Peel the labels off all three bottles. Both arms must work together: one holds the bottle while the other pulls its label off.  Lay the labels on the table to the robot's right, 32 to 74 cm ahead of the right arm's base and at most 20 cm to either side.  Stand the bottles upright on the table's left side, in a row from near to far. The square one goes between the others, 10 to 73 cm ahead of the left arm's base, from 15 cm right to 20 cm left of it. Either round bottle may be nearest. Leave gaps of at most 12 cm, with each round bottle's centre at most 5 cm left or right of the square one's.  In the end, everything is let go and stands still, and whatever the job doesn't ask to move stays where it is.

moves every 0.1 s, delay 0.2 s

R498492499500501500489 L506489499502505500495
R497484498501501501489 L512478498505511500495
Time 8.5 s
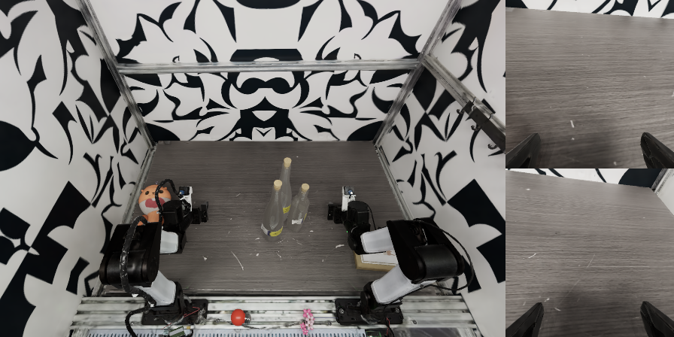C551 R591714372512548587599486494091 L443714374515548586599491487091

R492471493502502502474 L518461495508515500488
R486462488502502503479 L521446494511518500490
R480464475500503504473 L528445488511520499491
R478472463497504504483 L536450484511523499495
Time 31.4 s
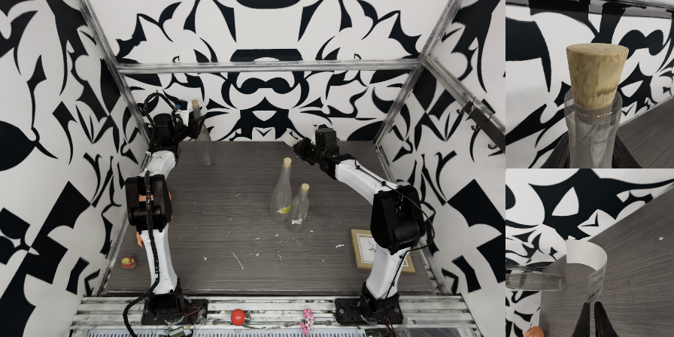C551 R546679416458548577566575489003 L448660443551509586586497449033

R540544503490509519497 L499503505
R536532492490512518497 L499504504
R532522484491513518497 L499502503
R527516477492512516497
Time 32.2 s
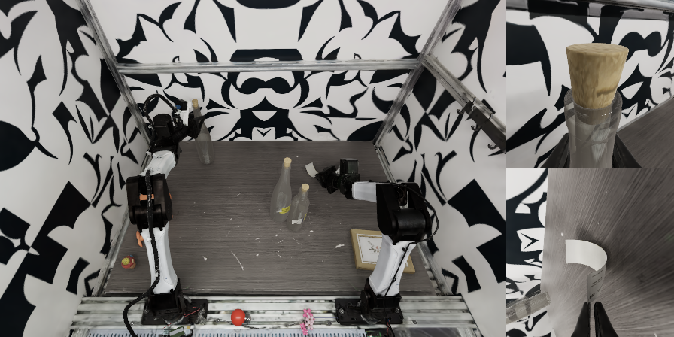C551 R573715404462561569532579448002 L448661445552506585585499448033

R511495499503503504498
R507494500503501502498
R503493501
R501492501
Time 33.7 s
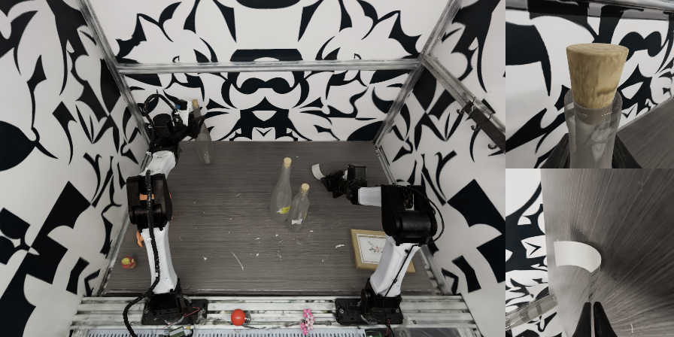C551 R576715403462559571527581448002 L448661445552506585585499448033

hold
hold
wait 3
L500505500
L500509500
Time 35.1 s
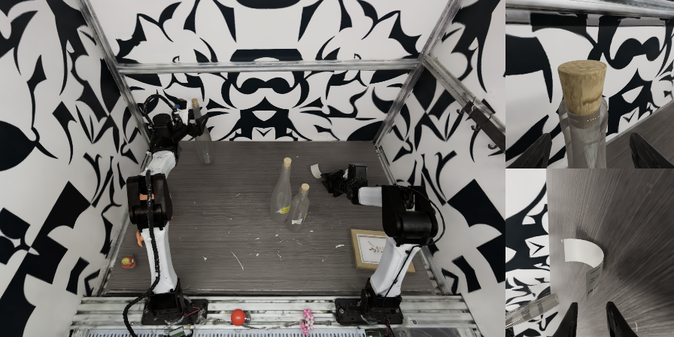C551 R576714403462558572527582449026 L448657445552501585585503448072

L500521499492500499500
L500519499493500499500
R501492495502499498500 L499514488494504499500
R502483491504498496500 L498508477497509500500
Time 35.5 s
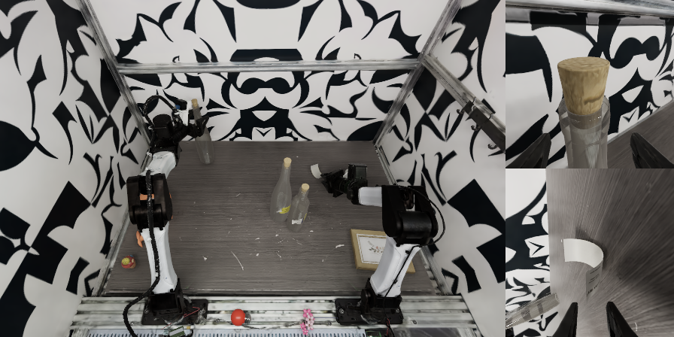C551 R576714403462558572527581448026 L448661445552504585585500448072

R500467482508497494500 L490499461499510500500
R498457475510496491500 L483478448504510500500
R491452469513494489500 L490458442509510500500
R486451467514494488500 L500447444513511501500
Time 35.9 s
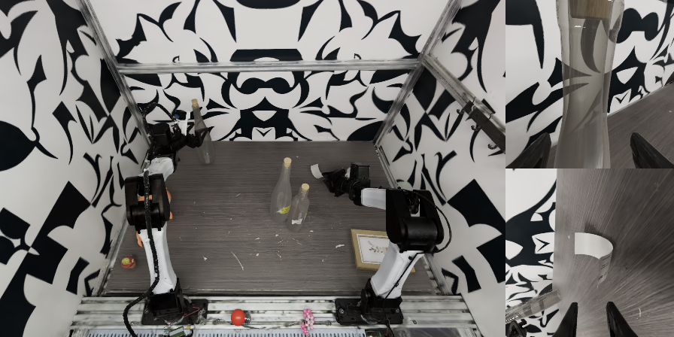C551 R576704399462554575530584454026 L444673436557513581582491444072

R479454465514493487500 L524453448513514501500
R476456465513494487500 L541465451510516501500
R477455465512496486500 L557477450507519500500
R480456465511498486500 L568481448505520500500
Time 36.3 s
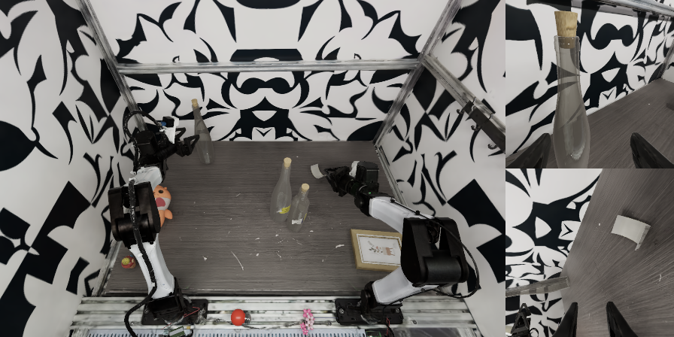C551 R570684388461544581541587473026 L444664420563508577577494437072

R482456465510500486500 L570482445505521501500
R484459465509502486500 L568482443505520501500
R486459467508504485500 L564482442506520501500
R488454469509506485500 L561484441506519500500
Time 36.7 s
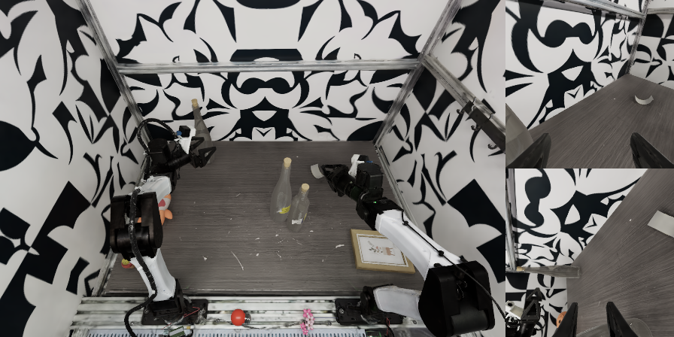C551 R561665376461534585551585489026 L465664404578508562563492423072

R487450471512507484500 L560484441507520499500
R487452471513509484500 L559484440507520499500
R481461472513509483500 L558483441508521498500
R477467473513509482500 L557484441508521497500
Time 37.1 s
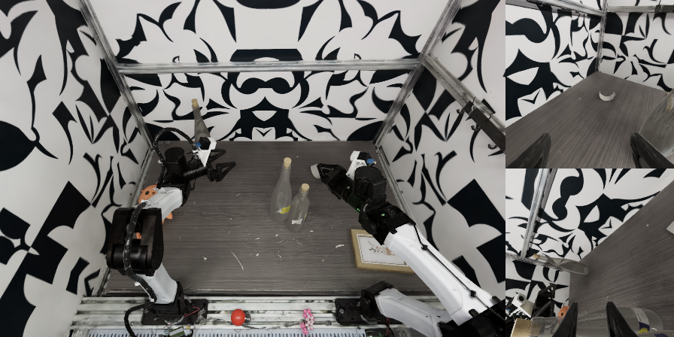C551 R551647364464526589560580500026 L485664385589507545546492411072

R468478476515508481500 L553486446508520497500
R462485477516508481500 L550488451507518497500
R454496482518508483500 L541487464506515497500
R448501485519507485500 L533486474506512497500
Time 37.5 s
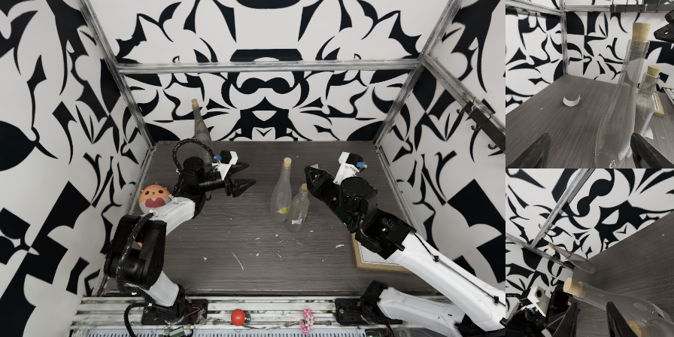C551 R536639352465519592571569513026 L504664368597505525525494403072

R448501487519507490500 L519486485505507497500
R450501486517506493500 L509488493504504498500
R459493487514504498500 L503490498503502498500
R468487488511502502500 L502490499503501499500
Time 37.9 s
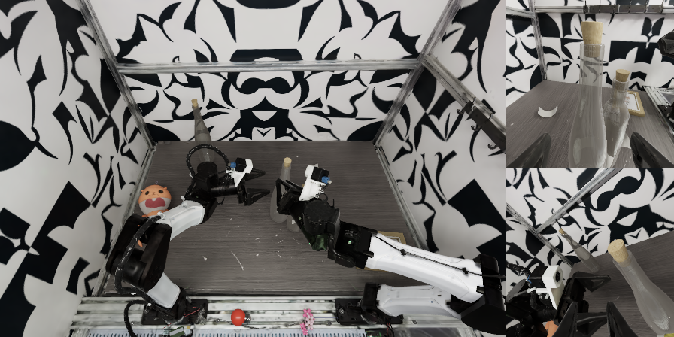C551 R515641346465510593580554524026 L512662361599503515515496401072

R484485494507503504500 L502490499503501499500
R494485498505503504500 L502491499503501499500
R498488501503503503500 L502491499503501499500
R498493501502502502500 L501491499503501499500
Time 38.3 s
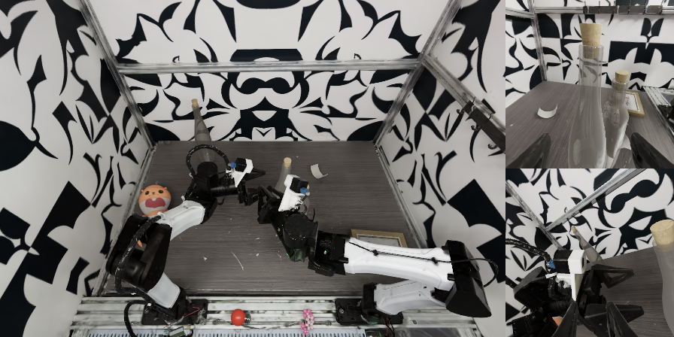C551 R508640343464503593580553529026 L512662361599503515515496401072

R497495500 L501493500
R497496500 L500495500
R497497500 L500497499
R497499500
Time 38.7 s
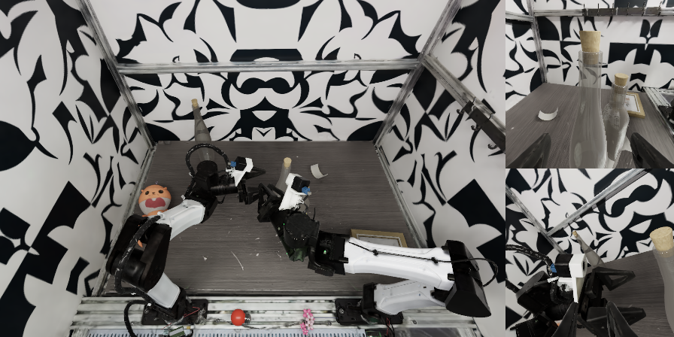C551 R508638343466501594579554528026 L512661361599502515515498401072

hold
hold
hold
hold
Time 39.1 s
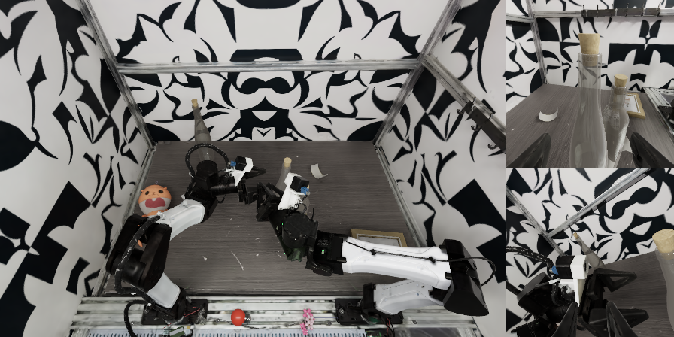C551 R507638343466501594580553528026 L512660361599502515515498401072

L510499506500497500500
L520498513500494500500
L536498514500495500500
L547505516498497500500
L545513514496498502500
L538516511495499502500
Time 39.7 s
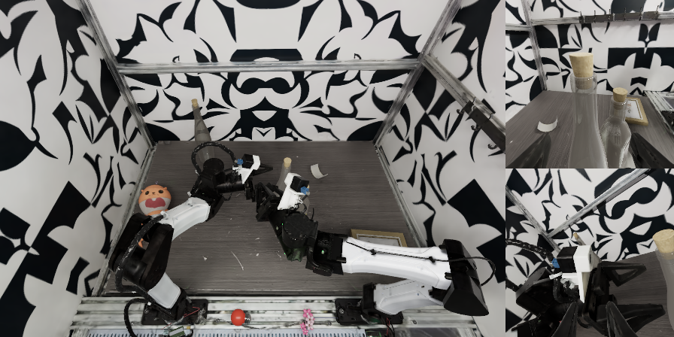C551 R507638343466501594580553528026 L522656361599499513513502401072

L521514510496498502500
L509513510496497502500
L503514509496497502500
L501514509496497502500
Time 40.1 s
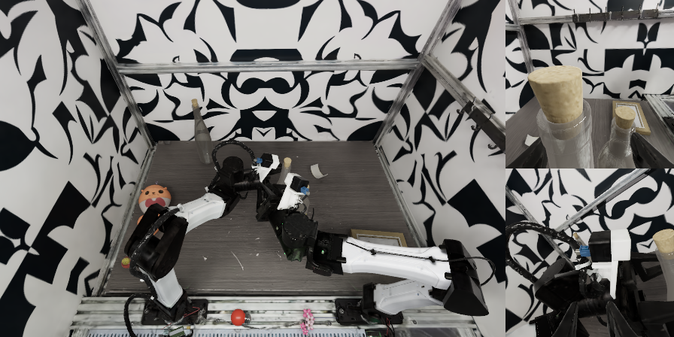C551 R507638343466501594580553528026 L532657361599499511511502401072

L501514509496497502500
L501514509496497502500
L501512508497497502460
L500508505498498502460
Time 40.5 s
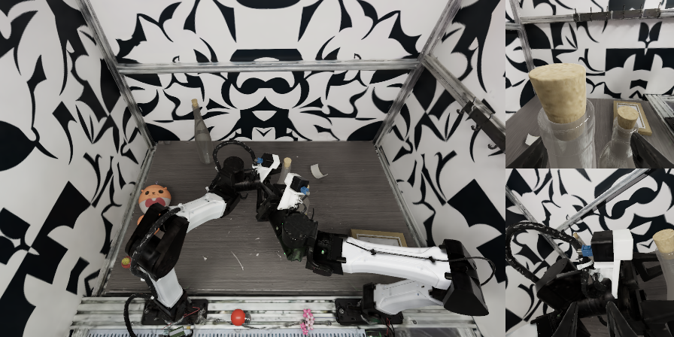C551 R507638343466501594580553528026 L532658362599500512512500401072

L500503502499499501460
L500502500499500501466
L500502499499501501468
L500502499499501501468
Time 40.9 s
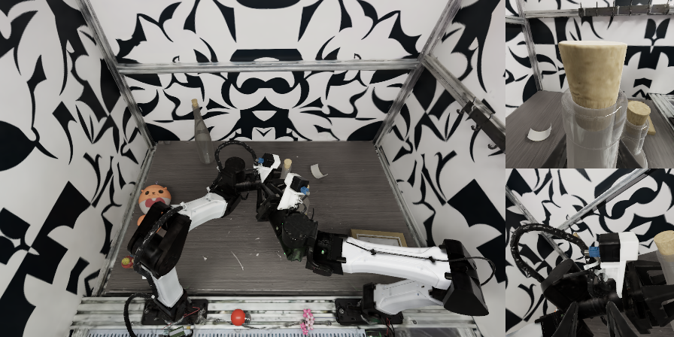C551 R507638343466501594580553528026 L532660364599501514514499401033

L500502499499501500469
L496486499503501498490
L492469500507501496490
L484456505507499496490
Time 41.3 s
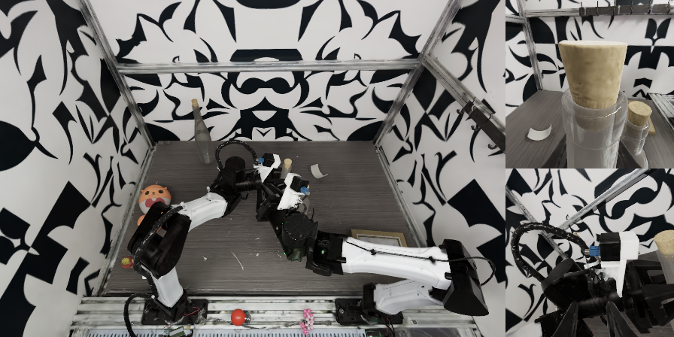C551 R507638343466501594580553528026 L532660364599501514514499401033

L477443509508497496490
L469428514509492495490
L463414515512489494490
L461407512515486493490
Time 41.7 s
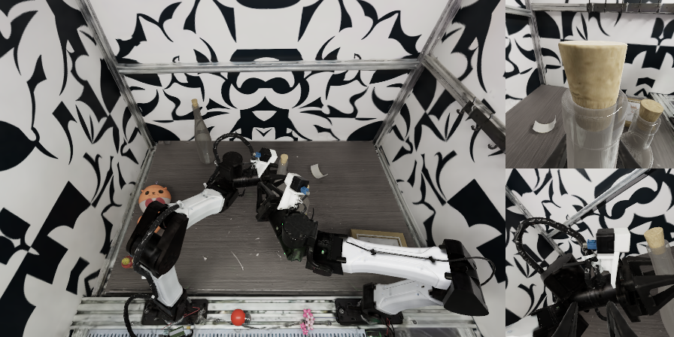C551 R507638343466501594580553528026 L527659370598507519519492402033

L460407511517484493490
L461407508516483494490
L463407507514483495490
R491501506500497499500 L465403505513483495490
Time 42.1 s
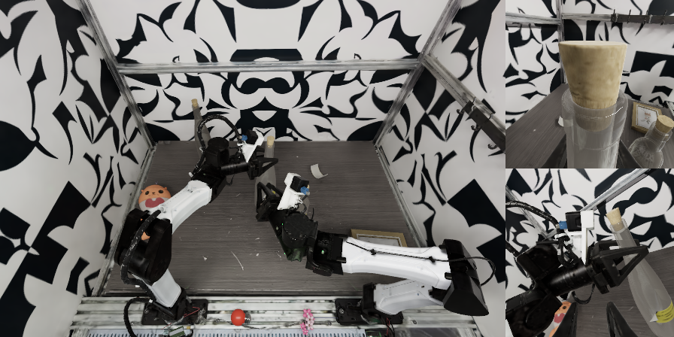C551 R507638343466501594580553528026 L516645378594507534534493406033

R482501512500494499500 L466399501513484495490
R475502526500494500500 L464399496513486496490
R473502537501495500500 L462402493512487496490
R474500543501497501500 L460412492512489497490
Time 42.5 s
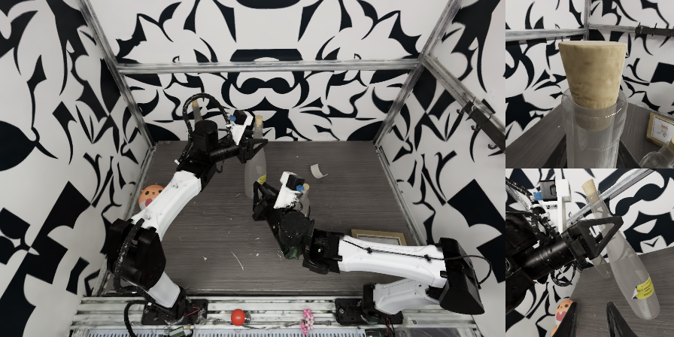C551 R503639346463502593579553531026 L507630385587510549549492413033

R474497544502498502500 L461423492511492497490
R481493537502499503500 L464435494512493497490
R487492531502500503500 L469444497512495497490
R495492518502500502500 L482454494513498497490
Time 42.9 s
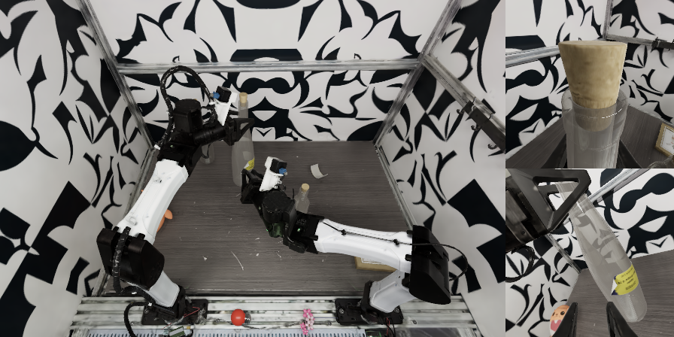C551 R495641361463504593580552530026 L495616389580511559560491420033

R498492509502500502500 L493460491513501497490
R500495503 L500463488513503497490
R501496502 L502462487514503497490
R501496502 L502459487515503497490
